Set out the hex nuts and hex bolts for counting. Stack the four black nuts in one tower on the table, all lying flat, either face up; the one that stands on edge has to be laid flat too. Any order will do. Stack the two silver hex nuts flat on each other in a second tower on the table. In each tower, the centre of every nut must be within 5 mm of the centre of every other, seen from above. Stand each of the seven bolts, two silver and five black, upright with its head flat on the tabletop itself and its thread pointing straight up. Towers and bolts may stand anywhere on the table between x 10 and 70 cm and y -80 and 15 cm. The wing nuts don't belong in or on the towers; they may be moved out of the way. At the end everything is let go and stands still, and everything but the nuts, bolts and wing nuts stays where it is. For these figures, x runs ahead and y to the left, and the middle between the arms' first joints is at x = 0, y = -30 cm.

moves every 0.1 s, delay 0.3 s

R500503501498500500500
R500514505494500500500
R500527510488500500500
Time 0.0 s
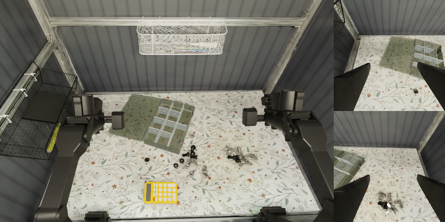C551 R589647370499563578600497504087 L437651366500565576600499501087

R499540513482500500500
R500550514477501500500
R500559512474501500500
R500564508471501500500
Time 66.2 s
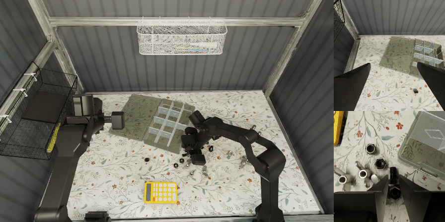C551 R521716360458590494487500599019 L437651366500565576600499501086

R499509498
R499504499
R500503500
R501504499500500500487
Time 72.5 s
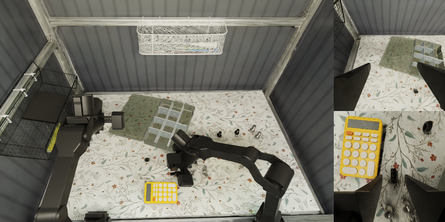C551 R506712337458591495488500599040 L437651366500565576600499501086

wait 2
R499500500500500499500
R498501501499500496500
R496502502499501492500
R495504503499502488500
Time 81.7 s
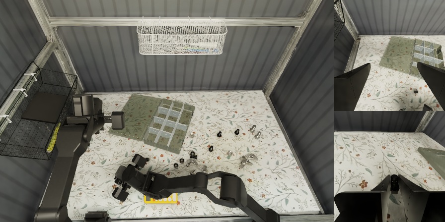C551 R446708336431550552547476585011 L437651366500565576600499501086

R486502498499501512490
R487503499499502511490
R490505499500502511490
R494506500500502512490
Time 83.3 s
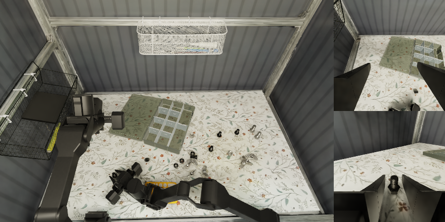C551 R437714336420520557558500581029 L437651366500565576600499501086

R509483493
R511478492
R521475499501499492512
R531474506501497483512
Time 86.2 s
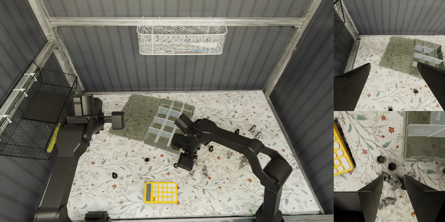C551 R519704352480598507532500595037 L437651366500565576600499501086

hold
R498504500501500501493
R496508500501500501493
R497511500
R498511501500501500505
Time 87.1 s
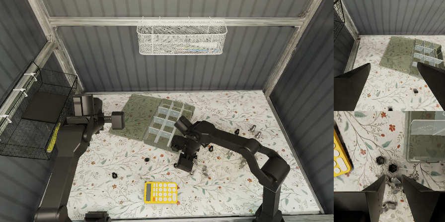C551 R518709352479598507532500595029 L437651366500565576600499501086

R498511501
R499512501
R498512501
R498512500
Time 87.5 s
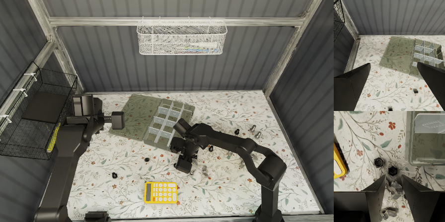C551 R518713353479598507532500595029 L437651366500565576600499501086

R499510501
R499509501
R499507500
R499505500
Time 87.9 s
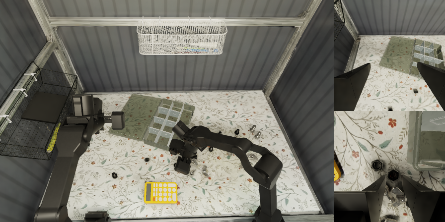C551 R517717353479598507532500595029 L437651366500565576600499501086

R500504500
R500503500
R501501500499500499486
R500500500500500499486
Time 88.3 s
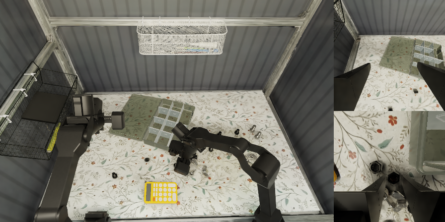C551 R516720353479598507532500595029 L437651366500565576600499501086

R501500500500500500494
hold
hold
hold
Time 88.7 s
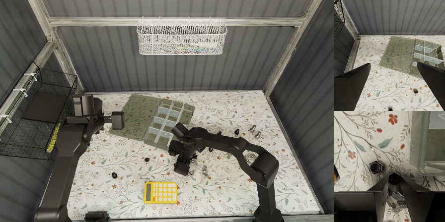C551 R516720353480598506532500595019 L437651366500565576600499501086

R500495500500500500506
R501490500
R502482499
R502478499
R501485500
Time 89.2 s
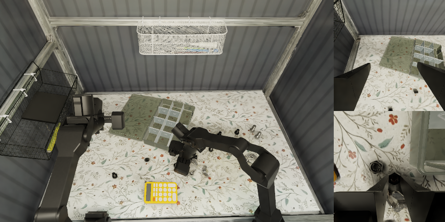C551 R516719353480598506532501595019 L437651366500565576600499501086

R500495500
hold
hold
R493500493500496500500
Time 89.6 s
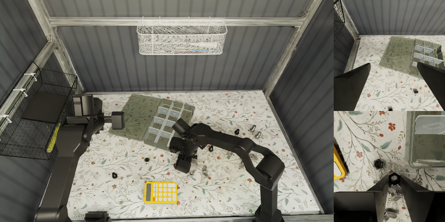C551 R517713353480598506532500595019 L437651366500565576600499501086

R481499481500489499500
R477498477500486500500
R487499487500492500500
R497500497
hold
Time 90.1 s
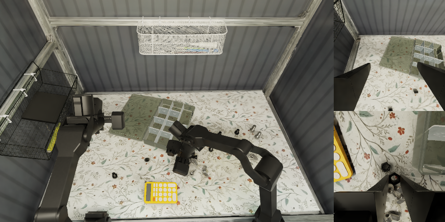C551 R512713348480598505524500597019 L437651366500565576600499501086

hold
hold
R499504501
R497507501
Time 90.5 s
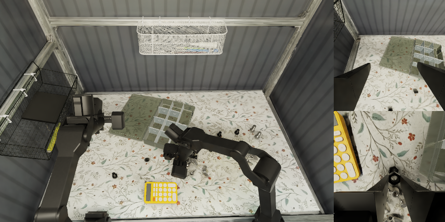C551 R510712346480598504519500598019 L437651366500565576600499501086

R496509500
R495509500
R498508500
R499506500
R500505500
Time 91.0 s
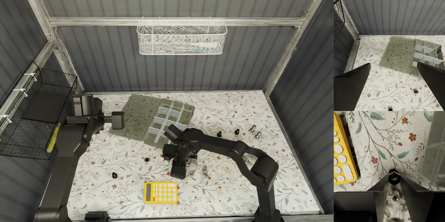C551 R509715347480598504519500598019 L437651366500565576600499501086

R500503500
R501501500500500500514
R501501500500500500512
R500500499500500500507
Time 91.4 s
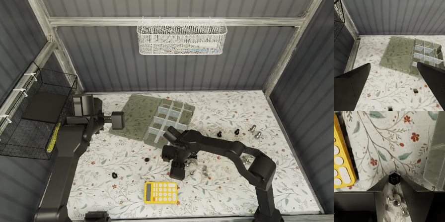C551 R509717347479598504519500598019 L437651366500565576600499501086

R500498500500500500495
R501493500
R501488500
R502480499
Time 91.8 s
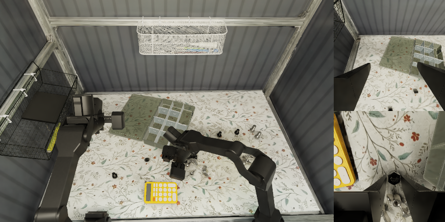C551 R509718347479598504519500598028 L437651366500565576600499501086

R503473499
R509469506499501495500
R514469514498504491500
R518469517497505488500
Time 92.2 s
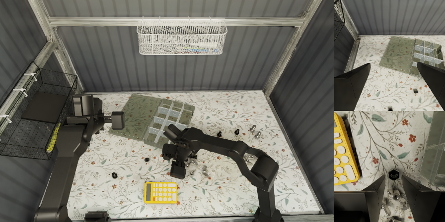C551 R509712346480598503519501598030 L437651366500565576600499501086

R518469515497504487500
R511481509498502493500
R503493504
hold
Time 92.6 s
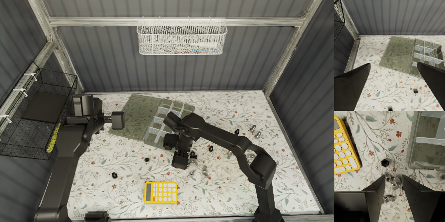C551 R514699351492600501524501597030 L437651366500565576600499501086

hold
hold
hold
R506516507499502494500
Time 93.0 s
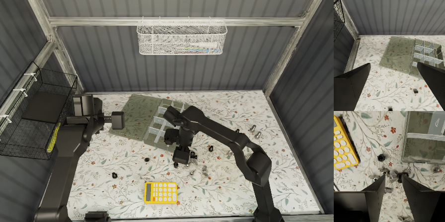C551 R516696353496600500526501597030 L437651366500565576600499501086

R517544521497504485500
R521551523495505483500
R514530513497503491500
R503506504
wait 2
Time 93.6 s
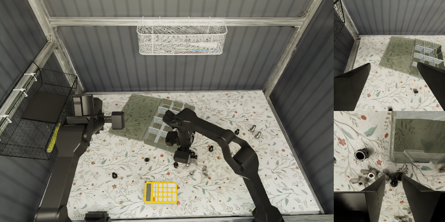C551 R522711360512599496530501595030 L437651366500565576600499501086

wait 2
R500504500500500500489
R501509500500501500489
R502512500
R502513500500500500505
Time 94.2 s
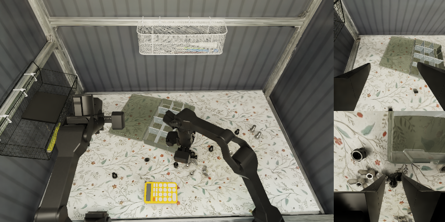C551 R523711360513599495530501595025 L437651366500565576600499501086

R502513499
R502512500
R501510500
R501510500
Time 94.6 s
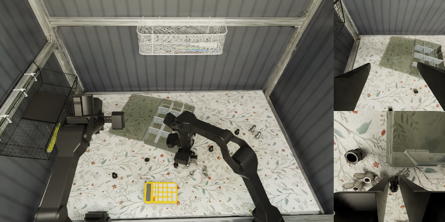C551 R523716360513599495531501595017 L437651366500565576600499501086

R501507500
R501506500
R501504499
R501502500
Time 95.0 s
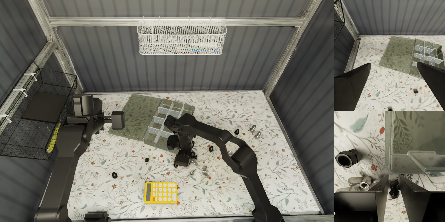C551 R524720360512599495531501595017 L437651366500565576600499501086

R504502499
R507500498
R509500498
R509501497
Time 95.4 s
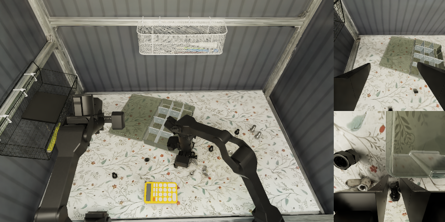C551 R524721359513599495531501595017 L437651366500565576600499501086

R506500498
R505500498
R503500500
R502501499
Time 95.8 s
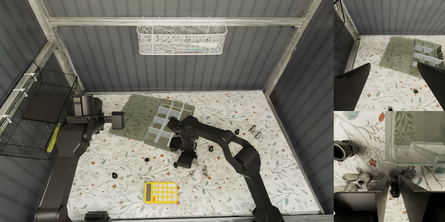C551 R527721358512599495531501595017 L437651366500565576600499501086

R501500500500500499489
R501500500500501499489
hold
hold
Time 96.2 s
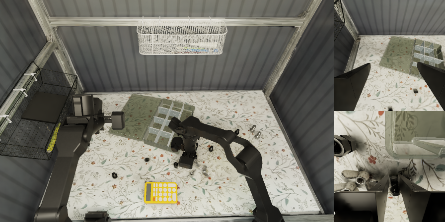C551 R528721358512599495531501595014 L437651366500565576600499501086

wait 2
R500498500
R499496500
R499492500
R499489500
R499483501
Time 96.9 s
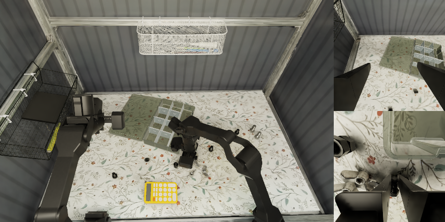C551 R528721358513599495531500595010 L437651366500565576600499501086

R499480500
R499487501
R499496501
hold
